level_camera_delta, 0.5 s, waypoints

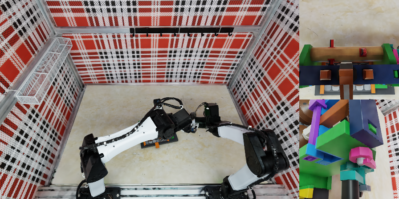R 168 757 463, -87 40 29, -13 -75 65, 16. L 38 646 388, -12 75 65, 98 -2 20, 36. Camera 886, 0 77 64, 100 0 0

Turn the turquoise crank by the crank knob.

R488493558514501500498 L500499500500500500501
